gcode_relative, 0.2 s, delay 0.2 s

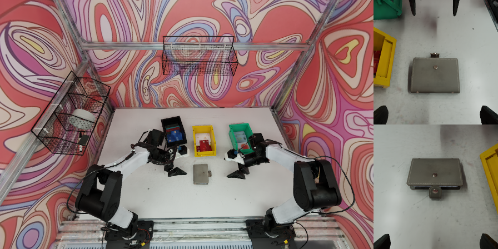R 251 -146 86, -1 78 -63, 100 -1 -2, 90. L 254 69 122, -2 -81 -58, -100 1 1, 90. Camera -130 61 878, 64 -1 -77, -1 -100 0

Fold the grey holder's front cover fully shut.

M2
